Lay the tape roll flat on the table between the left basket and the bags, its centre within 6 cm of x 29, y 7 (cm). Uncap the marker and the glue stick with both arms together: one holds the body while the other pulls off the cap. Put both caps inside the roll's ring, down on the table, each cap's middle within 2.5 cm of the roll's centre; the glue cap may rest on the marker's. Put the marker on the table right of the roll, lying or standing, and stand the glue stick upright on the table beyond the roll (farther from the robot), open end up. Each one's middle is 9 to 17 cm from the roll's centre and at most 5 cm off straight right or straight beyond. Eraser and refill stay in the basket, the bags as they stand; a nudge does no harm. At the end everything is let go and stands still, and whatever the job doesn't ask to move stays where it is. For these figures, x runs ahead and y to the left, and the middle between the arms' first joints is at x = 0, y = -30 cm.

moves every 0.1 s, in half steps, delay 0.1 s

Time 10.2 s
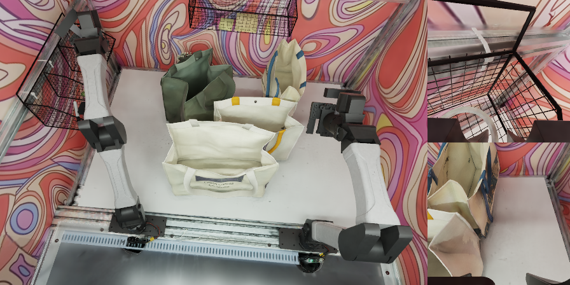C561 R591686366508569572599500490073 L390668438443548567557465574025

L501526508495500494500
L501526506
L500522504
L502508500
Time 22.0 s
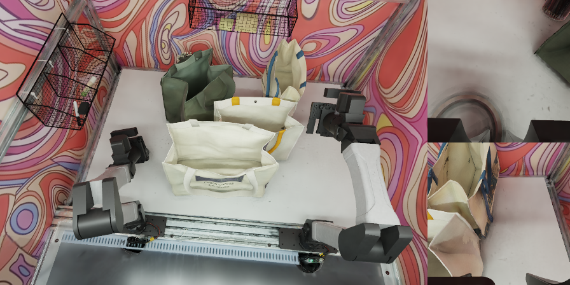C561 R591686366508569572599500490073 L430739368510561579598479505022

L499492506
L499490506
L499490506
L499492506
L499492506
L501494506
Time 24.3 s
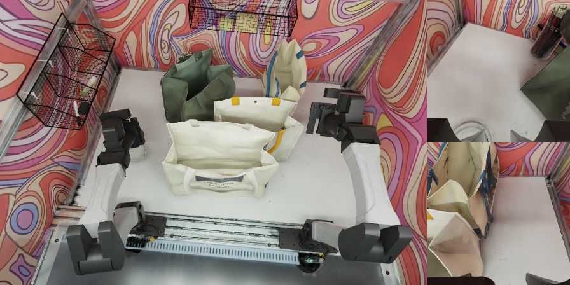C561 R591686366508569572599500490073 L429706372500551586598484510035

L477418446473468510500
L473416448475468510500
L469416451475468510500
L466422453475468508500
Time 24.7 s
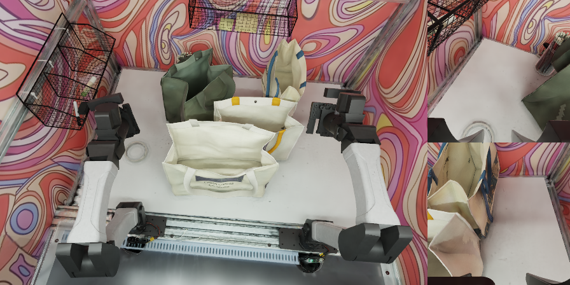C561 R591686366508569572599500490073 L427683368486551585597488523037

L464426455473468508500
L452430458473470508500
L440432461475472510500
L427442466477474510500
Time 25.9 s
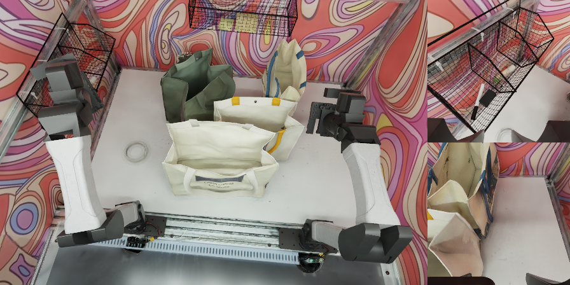C561 R591686366508569572599500490073 L409648360457554573585498552037

L496522502488504501500
L498520502490504501500
L498514502492502499500
L500510502
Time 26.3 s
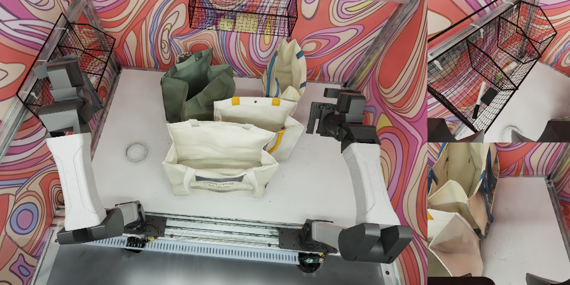C561 R591686366508569572599500490073 L408649360457556571586501551037

L500508502
hold
hold
hold
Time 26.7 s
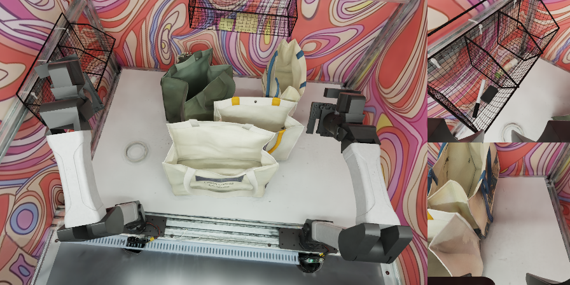C561 R591686366508569572599500490073 L408651360458558569586502551037

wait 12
L485496517500504502495
L471496535498508502495
L453496556494514505492
L447498577492520505500
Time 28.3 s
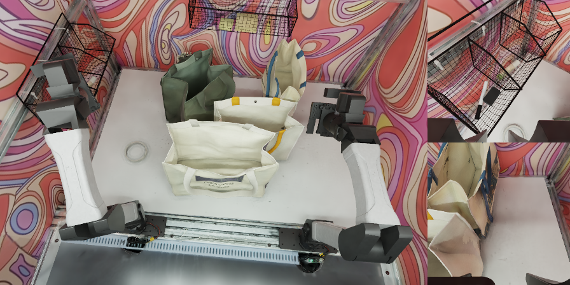C561 R591686366508569572599500490073 L405650361458559569586502551029

L446500587493524507500
L466496569497522506500
L465508559497526508500
L459518554495528509500
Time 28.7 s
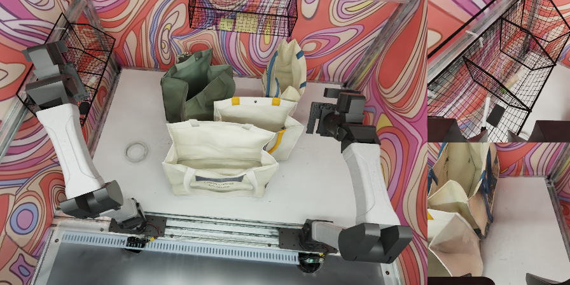C561 R591686366508569572599500490073 L397652370462563567589505545026

L454520550497526508500
L450536553493530509500
L450546553493534511500
L460540544495530509500
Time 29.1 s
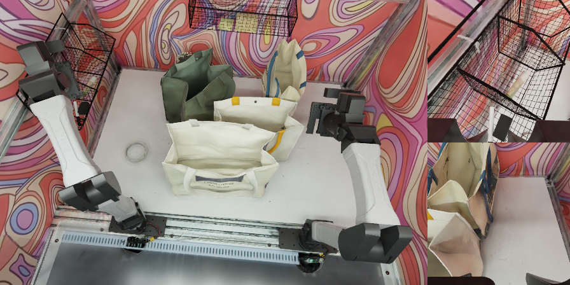C561 R591686366508569572599500490073 L390656375468566568593508536026

L463554539495528509500
L469560537495526509500
L477552530497520506500
L478544528501516506500
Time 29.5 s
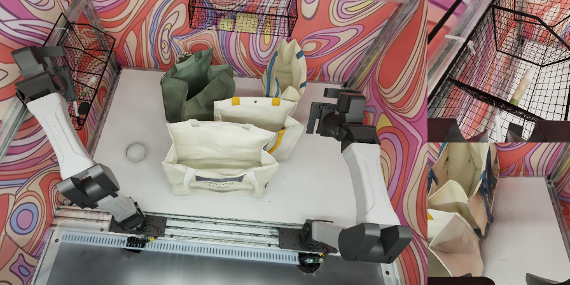C561 R591686366508569572599500490073 L385663377474569568596511525026

L480538528505512506500
L482540524504510504500
L487532517506504501500
L491518517510500501500
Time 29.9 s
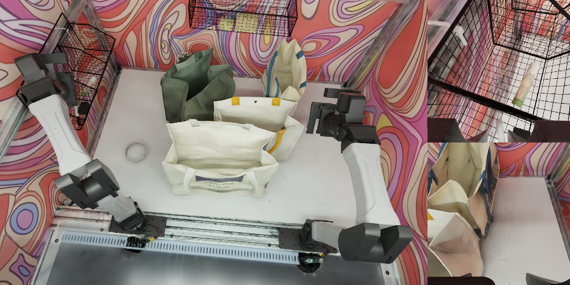C561 R591686366508569572599500490073 L383671379478570568597511521026

L495512514510498501500
L497508510512496499500
L499500508512496499500
L499500506512496499500
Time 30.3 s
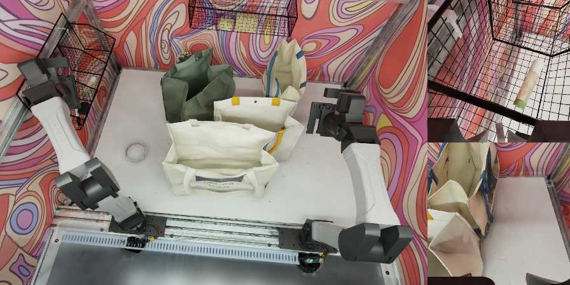C561 R591686366508569572599500490073 L382675379478570568597510521026

L501504508512494497500
L501504506510494497500
L501502508508496499500
L501500508508498499500
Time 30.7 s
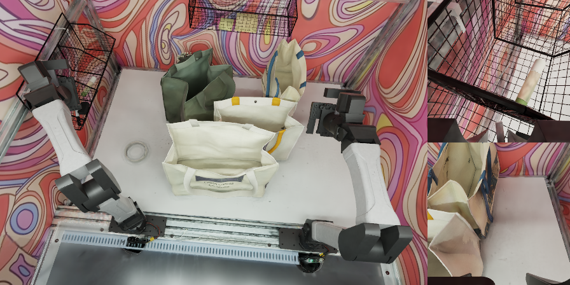C561 R591686366508569572599500490073 L382675379478569569597508523026

L501500506506498499500
L501500506506498499500
L501500506506498499500
L501500506
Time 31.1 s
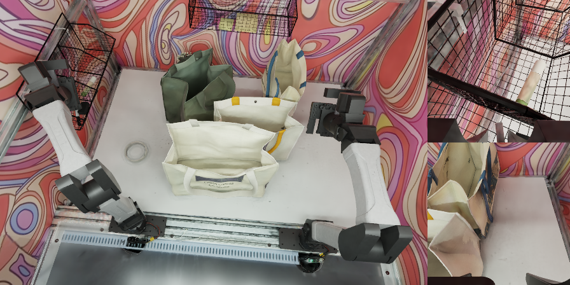C561 R591686366508569572599500490073 L382675380477568570597508524026

L500500504
hold
hold
hold
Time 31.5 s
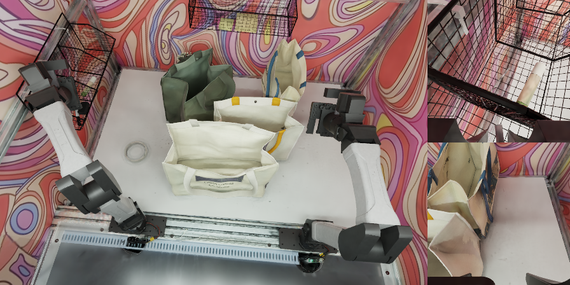C561 R591686366508569572599500490073 L382675380477566571597507525026

hold
hold
L500500500500500500473
L500500500500500500473
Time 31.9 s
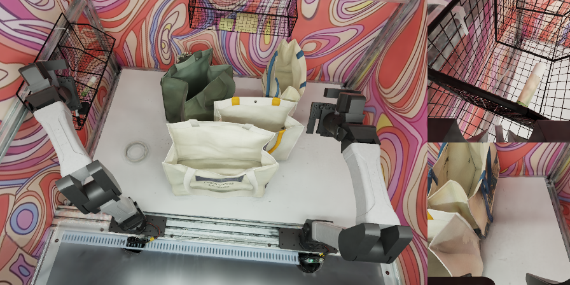C561 R591686366508569572599500490073 L382675380477566571597507525020

L500500500500500500485
L500502498498500500492
L500500498498500500492
L500500498498500500492
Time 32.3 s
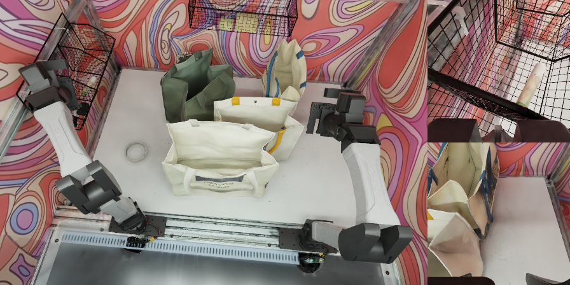C561 R591686366508569572599500490073 L382675380477566571597507525008

R498486500506498499500 L500492500496504504492
R496470502510496499500 L500482502497506508492
R492432503524490500495 L506454501493510511492
R488392505536486499495 L512428501491512515492
R483354508550480498495 L528410498493508509492
R481334512556478499500 L547420490488504501492
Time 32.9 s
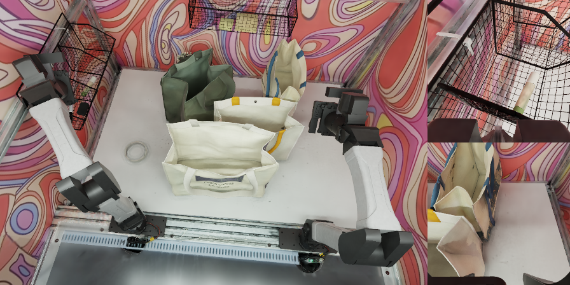C561 R590680366505563577600500493066 L383665381476563574597511522008

R461350510556472499495 L562446478490496483492
R443370511550468502500 L570468474493490468492
R422402509542466502495 L568490472496484460492
R408418508536464503500 L568492478500484458492
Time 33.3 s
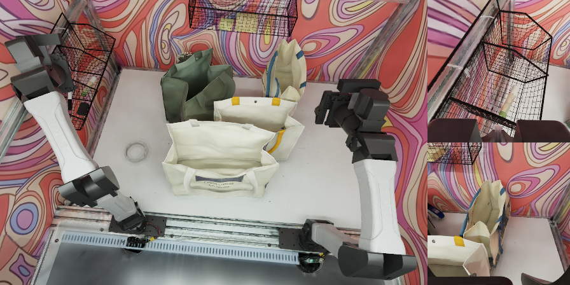C561 R586660367497542590600501503061 L391650380478560577597507523008

R408428506534466503500 L565488484505486461492
R410432504533468505500 L569478488513488463492
R412438504533470507500 L573470489519488464492
R412446502529470507500 L573470489519488466492
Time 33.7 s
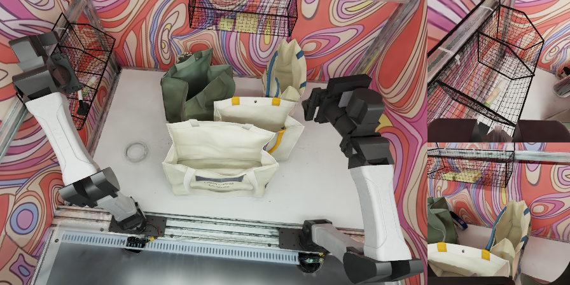C561 R573652368481529594598501520059 L399650378482561577595489530008

R410456502525472508495 L572478502521488466492
R406464500523472508495 L566482514521488466492
R410472500519476508500 L560488521521488466492
R410482502515480507500 L554484523523488468492
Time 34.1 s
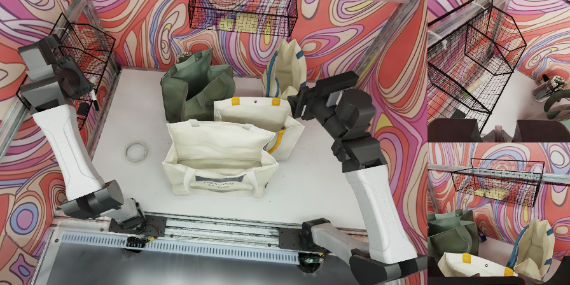C561 R558645368465518592593500536052 L410647376487557581590471534008

R410488504511482507500 L550482524525486468492
R411496510507484505500 L548478522525486470492
R411508516503488506500 L540476523527484469492
R411514518500490504500 L534478523527484469492
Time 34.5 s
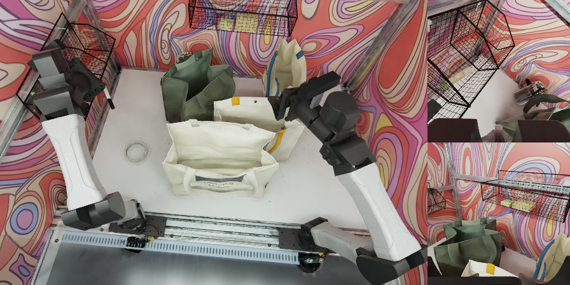C561 R543642366452511587588499548053 L418647378492551586582454535008

R411508516502490504500 L528480522525482470492
R411502514505490506494 L526480522525482470492
R411498514505490506494 L524480522527482469492
R411492512505488508500 L522480522528484471492
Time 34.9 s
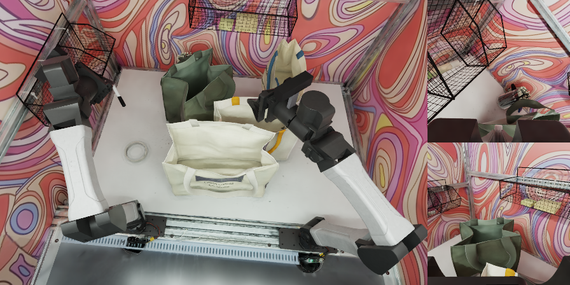C561 R528646367444512582583499556047 L424647379494543590571439534008

R409484510507488507500 L522478520528484471492
R407478510509488509500 L522476522527484469492
R406474508509488511500 L522476522527484469492
R404476509509486511500 L522478520527482469492
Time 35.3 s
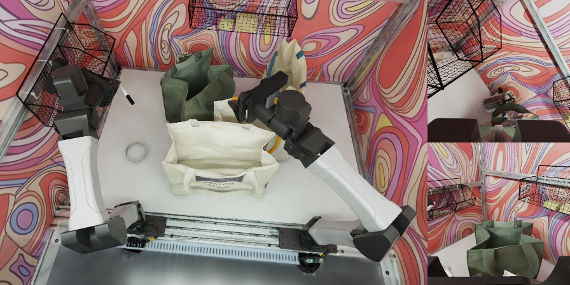C561 R514647367437511577577499564047 L428648380494535593559426532008

R404478509507486509500 L522478520527482469492
R402480507507486509500 L520476518527482469492
R400482505507486509494 L518474518527482467492
R400484503505484510494 L518474518527480467492
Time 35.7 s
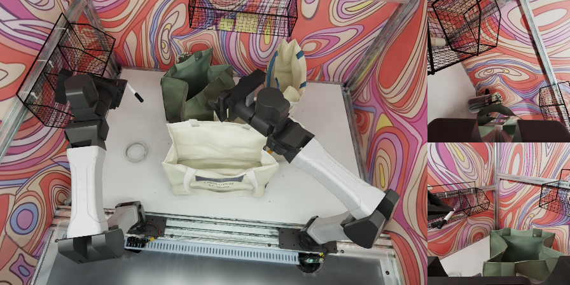C561 R499647367430509571571499570045 L433648381493527596546415527008

R400486505505484510500 L518476518527480467492
R406486502505484510500 L518478517527480467492
R414488500505486508500 L511478515525482470492
R423488497505486508500 L507476513524482474492
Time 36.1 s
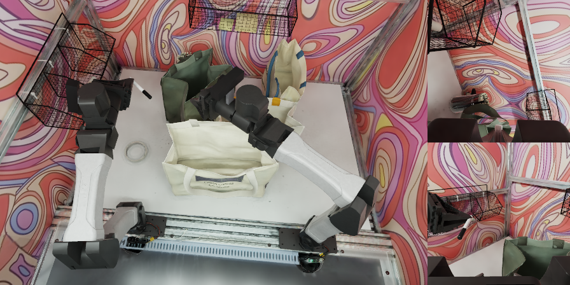C561 R486647368425507566566499575041 L438649383491519598531407521008

R431486496505486508500 L503474512522484478492
R444488497503488506500 L503474510518486482492
R449490496503490506500 L505478510518486480492
R455492494503490506500 L509482509518486478492
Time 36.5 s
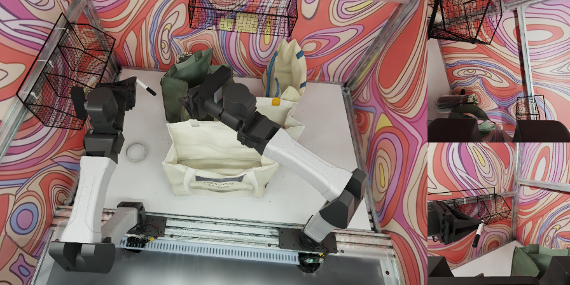C561 R478646369423505563563499577041 L440647384488513598521403515008

R457498494502490504500 L511486509518486478492
R457500496502490504500 L507486509518486478492
R461498495502490504500 L503484508517486482492
R467498495500492504500 L503482506516486480492
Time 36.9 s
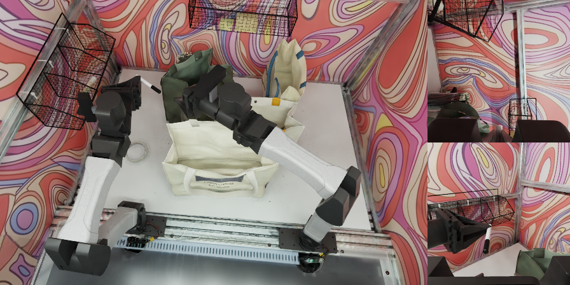C561 R475646369421504562562499579041 L443648385485508599511401510008

R473496494500494504500 L507480505518488480492
R475494494502494504500 L502482504515490485492
R475496494500494504500 L498486502511490489492
R477498494500494502500 L494484503507492493492
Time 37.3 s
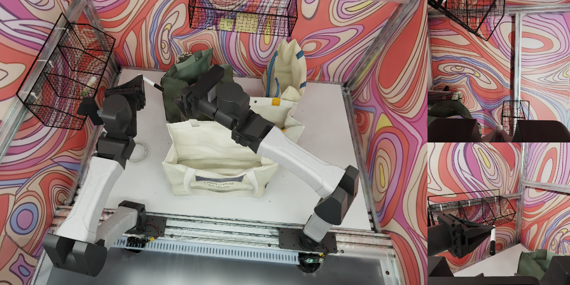C561 R474646369421504561561499579041 L445647385482504598504400505008

R480500496 L496488502506494495492
R488500497 L498492502504496498492
R494500499 L498492502504496498492
L500494502
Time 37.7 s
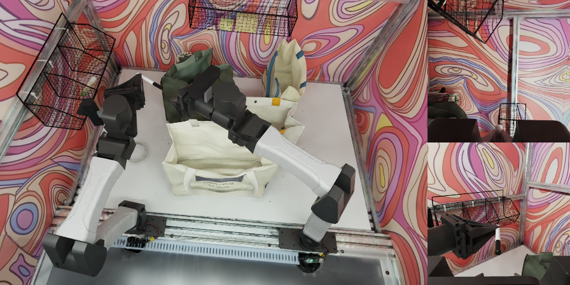C561 R471646368419503559559500581041 L444646385480503598502400503008

hold
hold
hold
L500504502
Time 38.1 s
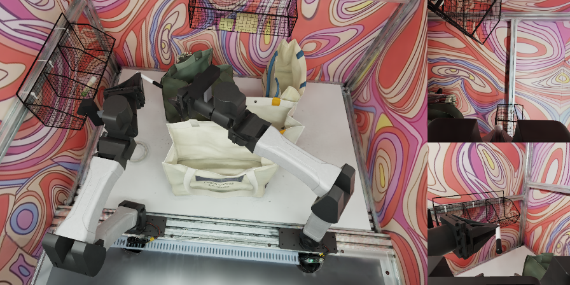C561 R471646368419503559559500581041 L444645385479501598502400501008

L502504502
L502504502
L502504502
L502504502
L502504502
L502504502
L500504502
L500504502
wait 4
R489502509
R478502518
R464504527500498500500
R464508527
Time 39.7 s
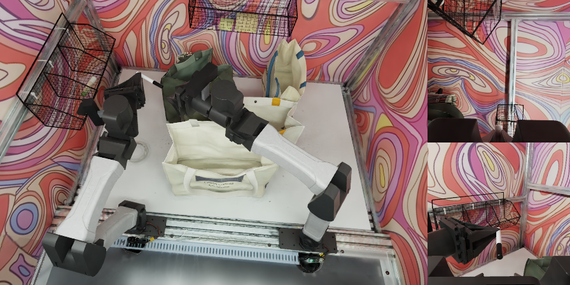C561 R469645370419501559559500581041 L444645385479501598502400502008

R468510523
R476510518498496496500
R483510514498496496500
R487512511495496494500
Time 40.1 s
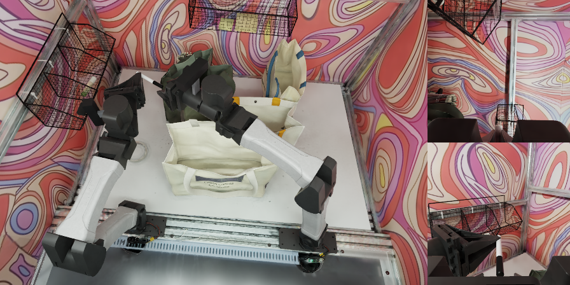C561 R463644374418499558558500582041 L444645385479501598502400502008

R491518511495498494500
R491522513495498492500
R491524513493500493500
R491524515493500493500
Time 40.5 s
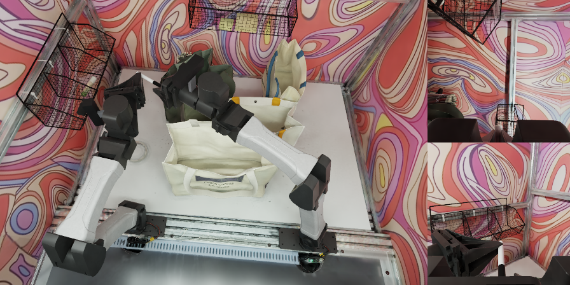C561 R460643375418498557557500582041 L444645385479501598502400502008

R497524510493500493500
R503524506493500493500
R506522503495500492500
R506520503495500492500
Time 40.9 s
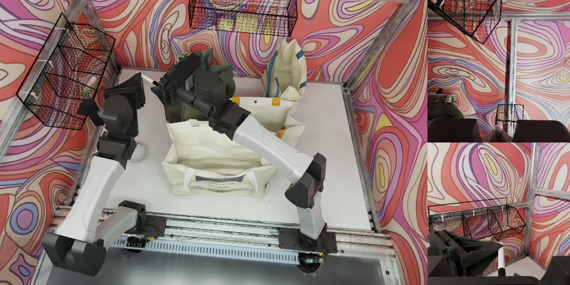C561 R458644376417499556556500583041 L444645385479501598502400502008

R506520503495500492500
R507520505495500492500
R507516505495500494500
R505512506
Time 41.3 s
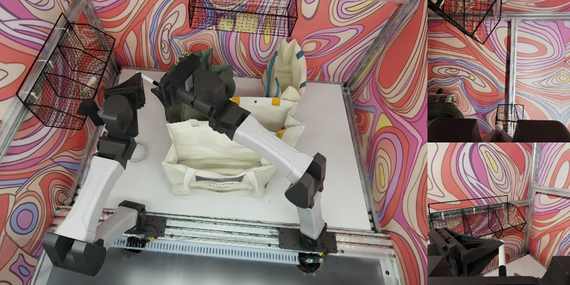C561 R458645376417501556556500583041 L444645385479501598502400502008

R502506504
R502504504
R502500504
R502500504
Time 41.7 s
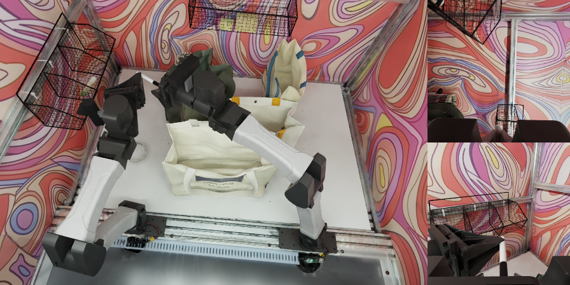C561 R458646376417503556556500583041 L444645385479501598502400502008

R502500504
R502500504
R502500504
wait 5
R500500500500500500460
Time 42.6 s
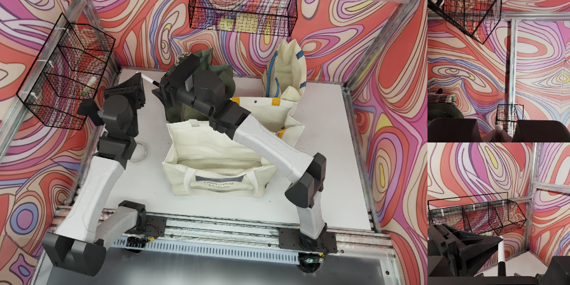C561 R459646376417503556556500583041 L444645385479501598502400502008

R500500500500500500460
R500498500500500500474
R498500496500500500492
R498500496500500500492
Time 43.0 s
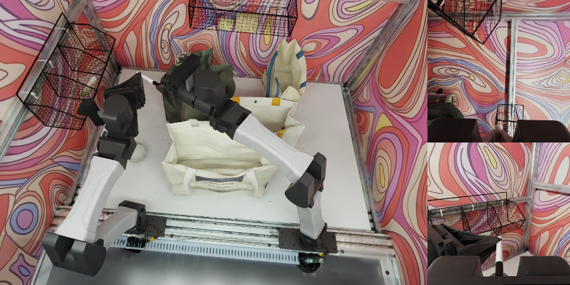C561 R459646377417503556556500583009 L444645385479501598502400502008

R498500496500500500492
R505500493 L492500505
R513498489 L485500509
R521500486 L479500514
R528498479 L473498516
R536488471 L467490517
R543476462 L459478518508494497492
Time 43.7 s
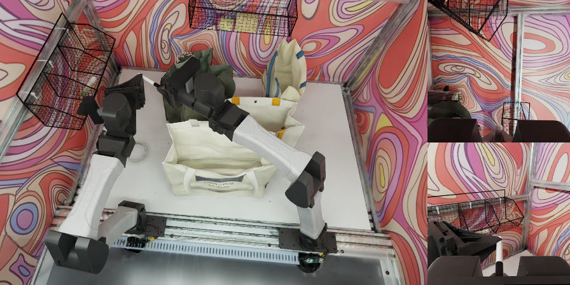C561 R459650378418502558558500582009 L444649387484506599503400506008

R546468456 L447468519512488497492
R548464452 L434466520514482497492
R540460452 L433462518514476499492
R535460461 L467456509516490499492
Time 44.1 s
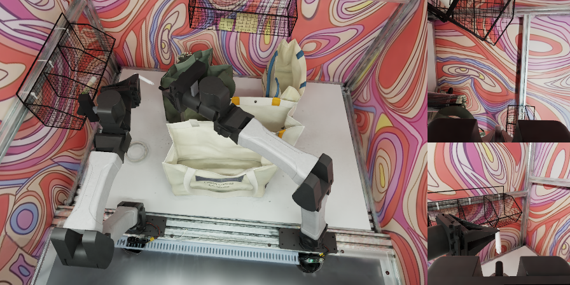C561 R463651376418504558558500582009 L439651390483508598502400509008

R531470467 L482454506516496499492
R531478469 L483456508514498499492
R531474469 L481458510514498499492
R533468469 L483456510514500499492
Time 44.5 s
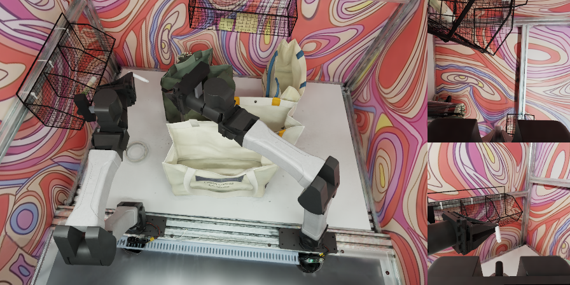C561 R465651374418505557557500582009 L435651392479508597502400508008

R535462469504498504492 L487452509514502499492
R532458473505498506492 L492448505516504499492
R526460476505498506492 L498444500516504499492
R522462478505498506492 L502442498518504498492
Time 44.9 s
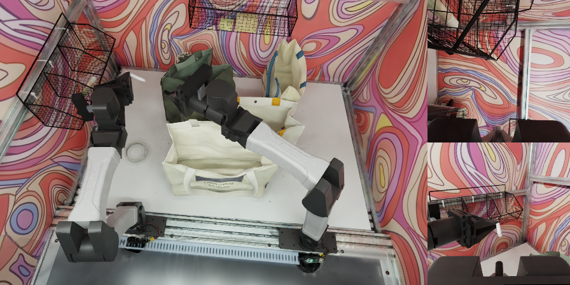C561 R467651372418505557557500582009 L432653393478509597502400510008

R520466480505498506492 L502442498518502498492
R520466480505500506492 L502444498518502498492
R520464480505500506492 L500444498516502499492
R517460484505500506492 L500450498514502499492
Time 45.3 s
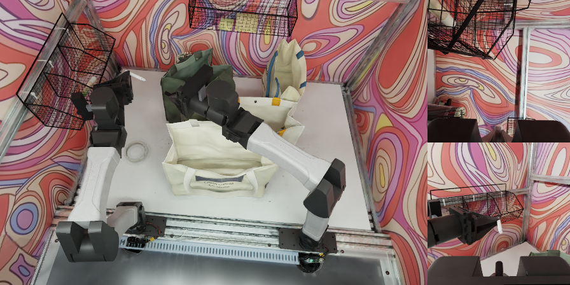C561 R468651371418506556556501583009 L433651393479507597502400507008

R513466491505500506492 L500466498510500499492
R506486497 L500488500
L500504500
R494510503 L500508500
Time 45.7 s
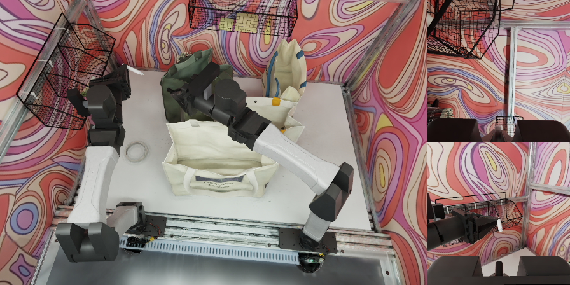C561 R470645369417502556556500583009 L432645393479501598501400501008

R494510503 L500508500
R494510503 L500508500
R496510504 L500508500
R496510504 L500508500
R496510504 L500508500
R494510503 L500508500
R494510503 L500508500
R496510502 L500508500
R496508504 L500508500
R496510504 L500508500
R496508502 L500508500
R496508502 L500508500
R496508502 L500508500
R498504502 L500508500
L500508500
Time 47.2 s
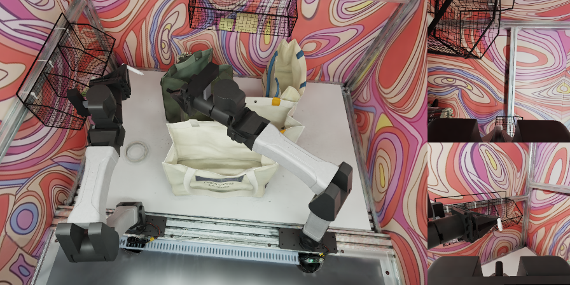C561 R470646369417502556556500583009 L432644393479501598501400501008

L500508500
L500506500
L500504500
hold
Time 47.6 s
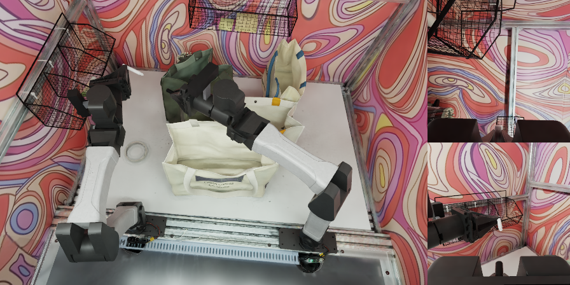C561 R470646369417503556556500583009 L432645393479501598501400502008

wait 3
L506506497498504504492
L513512493495506509492
L531528483488512519492
L548540476482518528492
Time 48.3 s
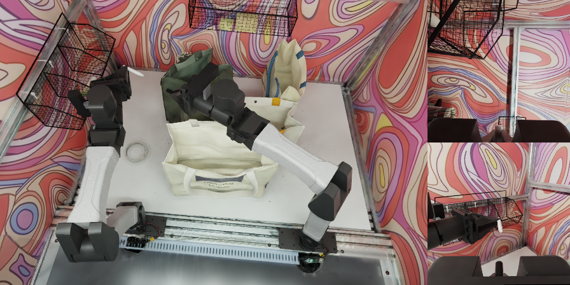C561 R470646369417503556556500583009 L433647393479503598502400504008

L563548466479524536492
L567550462477528540492
L565558460476528544492
L561566460474530545492
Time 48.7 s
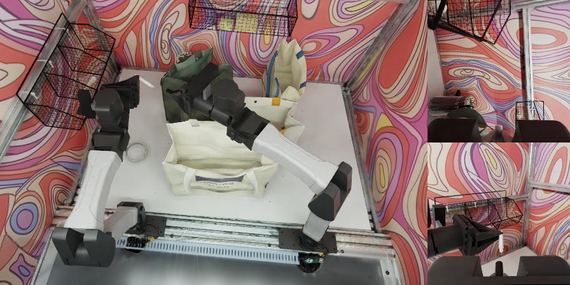C561 R470646369417503556556500583009 L441654389488511599517402513008

L547582464474530545492
L533592467476530542492
L524576474481526534492
L522572476485528531492
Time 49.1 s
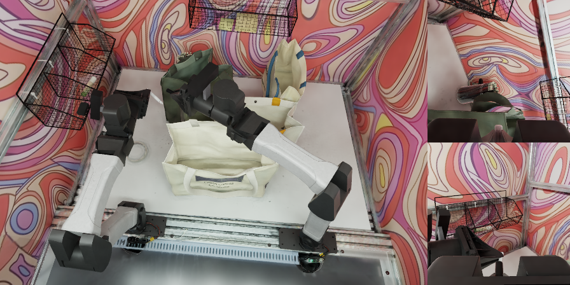C561 R470646369417503556556500583009 L447666385497524597536410523008

L518566476487530531492
L516560478490528527492
L514566479488530527492
L510568479489530529492
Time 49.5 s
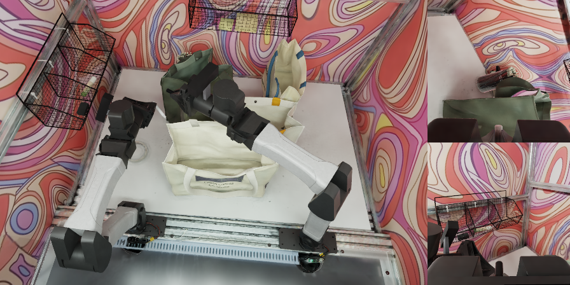C561 R470646369417503556556500583009 L449679382504534594551418527008

L506560481490526527492
L504568482488528527492
L503576484487530529492
L501568488486526525492
